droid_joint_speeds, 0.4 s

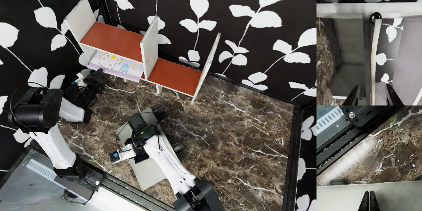R joints 61 130 103 -58 -35 -79, 150 136 61, -45 35 -82, 64 77 -2, 0. L joints 25 117 32 85 22 -89, 437 435 124, 100 5 -1, 1 0 100, 39. Camera 134 -8 783, 36 16 -92, 41 -91 0

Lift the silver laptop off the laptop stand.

[0.00, 0.00, 0.00, 0.00, 0.00, 0.00, 1.00, -0.01, 0.01, 0.01, 0.02, 0.01, -0.01, 0.60]
